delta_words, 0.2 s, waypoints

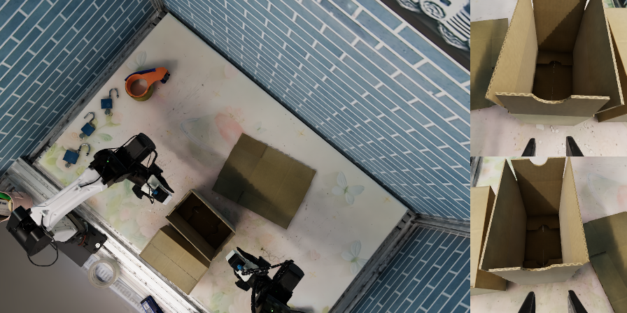R 6 1149 -198, -57 62 54, 69 0 72, 24. L -204 1179 -22, 62 62 -49, -62 0 -79, 24. Camera 1355, 0 100 8, 100 0 0

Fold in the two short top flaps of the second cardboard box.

R down 13 away 3 tipaway 3 cw 4 tipright 2 open 1 L right 7 down 11 near 2 cw 2 tipleft 1 close 1
